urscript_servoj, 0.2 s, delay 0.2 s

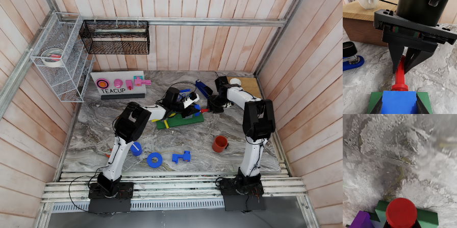R joints 8 117 85 -44 -14 88, 424 -202 43, 19 27 -94, -96 -17 -24, 17. L joints -35 133 85 21 42 18, 412 -124 77, 15 -92 -35, -99 -17 1, 34. Camera -180 50 950, 54 -3 -84, -3 -100 2
servoj([0.1424, 2.0446, 1.4859, -0.7642, -0.2470, 1.5348]) # right
rq_move(209) # right
servoj([-0.6100, 2.3155, 1.4762, 0.3651, 0.7326, 0.3105]) # left
rq_move(163) # left

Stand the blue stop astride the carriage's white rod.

servoj([0.0900, 2.0469, 1.5012, -0.7804, -0.2052, 1.4779]) # right
rq_move(255) # right
servoj([-0.6100, 2.3158, 1.4726, 0.3731, 0.7326, 0.3105]) # left
rq_move(124) # left
